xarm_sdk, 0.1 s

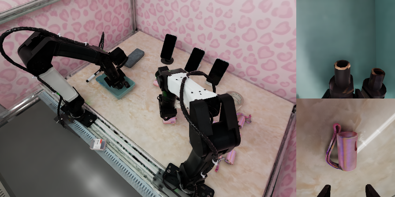R 194 -93 78, -1 -1 -100, -81 -59 1, 40. L 247 226 25, 21 -11 -97, 90 -37 23, 25. Camera -169 -224 733, 49 31 -81, 53 -84 0
right.set_servo_cartesian([194.0, -93.1, 78.2, 179.5, -0.1, -54.1])
right.set_gripper_position(372)
left.set_servo_cartesian([247.3, 225.7, 25.0, 166.6, 1.1, 67.6])
left.set_gripper_position(238)

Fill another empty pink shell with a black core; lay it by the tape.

right.set_servo_cartesian([194.0, -93.1, 78.2, 179.5, 0.0, -54.1])
right.set_gripper_position(365)
left.set_servo_cartesian([249.2, 228.0, 25.2, 166.5, 0.5, 67.9])
left.set_gripper_position(0)
